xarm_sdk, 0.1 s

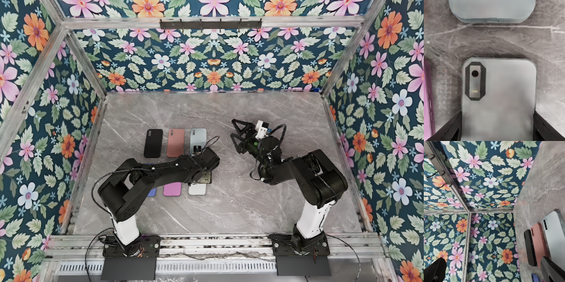R 408 -77 168, 75 66 -2, -3 0 -100, 95. L 273 71 18, 33 -1 -94, -2 -100 0, 72. Camera -121 10 970, 51 0 -86, -1 -100 -1
right.set_servo_cartesian([407.5, -77.2, 168.3, -91.1, 0.9, -48.8])
right.set_gripper_position(848)
left.set_servo_cartesian([273.1, 71.4, 18.2, 179.9, -19.2, -1.3])
left.set_gripper_position(641)

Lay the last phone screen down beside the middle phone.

right.set_servo_cartesian([407.5, -77.2, 168.3, -91.1, 0.9, -48.7])
right.set_gripper_position(844)
left.set_servo_cartesian([274.2, 74.3, 15.3, 180.4, -19.2, -0.2])
left.set_gripper_position(489)
